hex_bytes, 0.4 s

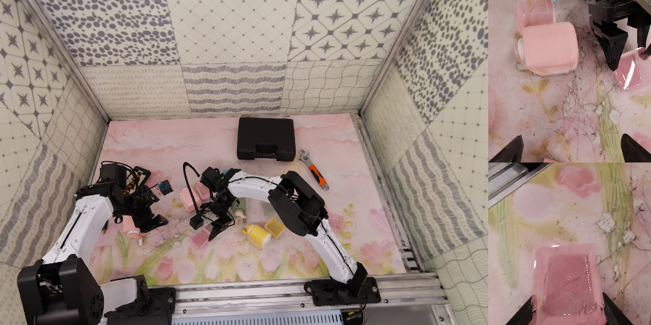R -127 882 294, -48 70 -53, -73 2 68, 54. L -264 788 330, 43 87 23, 48 -1 -88, 84. Camera 906, 0 84 55, 100 0 0

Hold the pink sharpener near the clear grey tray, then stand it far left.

91C83868E79F80A7D0A0B8008008008008008001AB
